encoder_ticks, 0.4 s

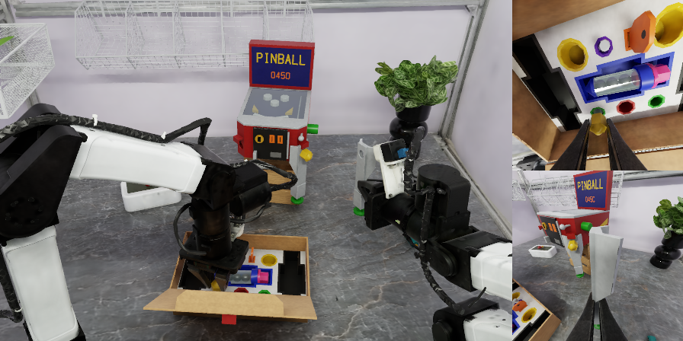R joints 19 37 11 15 -4 -1, 276 -203 180, 91 37 -19, 37 -93 -1, 8. L joints -55 94 63 -58 -1 -34, 162 72 61, 0 0 -100, -37 -93 0, 21. Camera -357 22 678, 81 -3 -58, -4 -100 0
2260,2465,2177,2214,2001,2040,8,1420,3119,2762,1392,2038,1666,21

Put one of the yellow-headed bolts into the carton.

2260,2465,2177,2214,2001,2040,0,1423,3125,2753,1404,2042,1669,9
